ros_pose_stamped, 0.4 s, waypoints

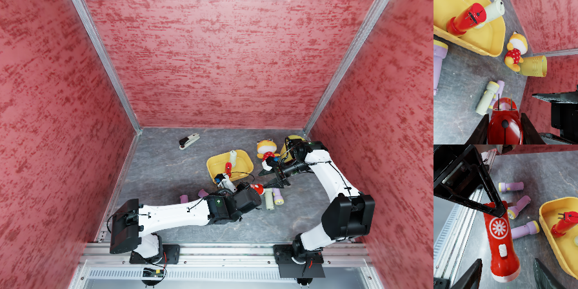R 237 -148 230, -14 81 -57, 99 11 -9, 52. L 207 -68 222, 73 -40 -55, 32 -51 80, 31. Camera -114 61 901, 63 -2 -78, 0 -100 2
right_pose: {position: {x: 0.2368, y: -0.1481, z: 0.2301}, orientation: {x: -0.604, y: -0.649, z: -0.278, w: 0.369}}
right_gripper: {position: 0.0521}
left_pose: {position: {x: 0.2074, y: -0.0678, z: 0.2218}, orientation: {x: 0.816, y: 0.332, z: 0.301, w: 0.365}}
left_gripper: {position: 0.0309}

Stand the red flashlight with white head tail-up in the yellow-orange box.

right_pose: {position: {x: 0.2348, y: -0.1561, z: 0.2340}, orientation: {x: -0.716, y: -0.602, z: -0.173, w: 0.307}}
right_gripper: {position: 0.0456}
left_pose: {position: {x: 0.2574, y: -0.0419, z: 0.2437}, orientation: {x: 0.853, y: 0.258, z: 0.330, w: 0.310}}
left_gripper: {position: 0.0009}
